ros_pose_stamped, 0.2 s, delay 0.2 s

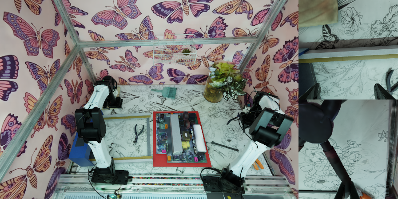R 318 -493 68, -14 2 -99, -22 -98 1, 9. L 380 336 132, 13 1 -99, 5 -100 0, 74. Camera -154 45 885, 63 7 -77, 7 -100 -4
right_pose: {position: {x: 0.3176, y: -0.4935, z: 0.0678}, orientation: {x: -0.991, y: 0.111, z: 0.070, w: 0.003}}
right_gripper: {position: 0.0093}
left_pose: {position: {x: 0.3797, y: 0.3362, z: 0.1320}, orientation: {x: -0.997, y: -0.025, z: -0.067, w: 0.001}}
left_gripper: {position: 0.0739}

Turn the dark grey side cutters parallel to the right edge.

right_pose: {position: {x: 0.3144, y: -0.5085, z: 0.0655}, orientation: {x: -0.993, y: -0.084, z: 0.088, w: -0.010}}
right_gripper: {position: 0.0000}
left_pose: {position: {x: 0.3794, y: 0.3360, z: 0.1322}, orientation: {x: -0.997, y: -0.025, z: -0.066, w: 0.001}}
